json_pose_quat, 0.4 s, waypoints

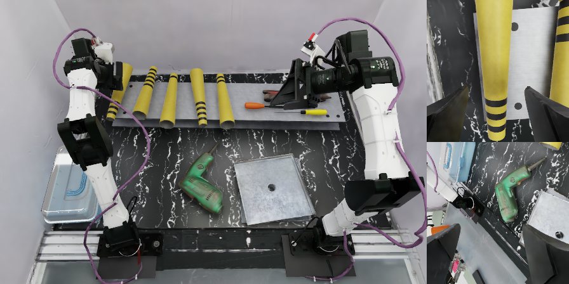R 297 -146 362, 30 79 -54, 36 -62 -70, 73. L 545 419 155, 64 -5 -77, -9 -100 -1, 67. Camera -174 33 940, 51 1 -86, 0 -100 -1
{"right": {"position": [0.297, -0.146, 0.362], "rotation": [0.424, -0.872, -0.102, -0.220], "gripper": 0.073}, "left": {"position": [0.545, 0.419, 0.155], "rotation": [0.013, 0.939, -0.044, 0.340], "gripper": 0.067}}

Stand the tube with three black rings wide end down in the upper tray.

{"right": {"rotation": [0.425, -0.872, -0.103, -0.220]}, "left": {"position": [0.568, 0.420, 0.109], "rotation": [0.013, 0.941, -0.043, 0.337], "gripper": 0.065}}
